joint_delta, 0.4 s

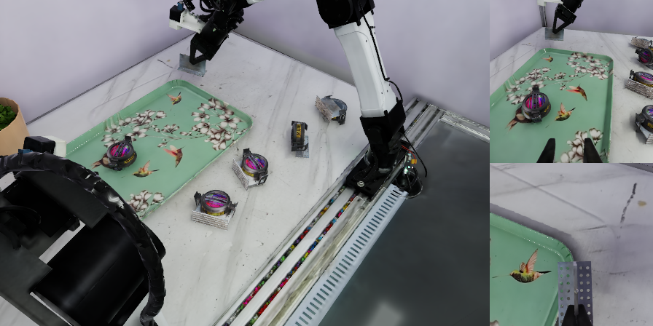R joints 0 123 97 -31 -17 -18, 534 -244 92, 52 29 -81, 41 -91 -6, 2. L joints 10 94 52 -22 74 64, 338 197 160, 28 -93 -24, -96 -29 -2, 18. Camera -127 331 648, 43 -51 -75, -76 -65 1

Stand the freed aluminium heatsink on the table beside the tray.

R468585610426553474498 L521557545383553688501
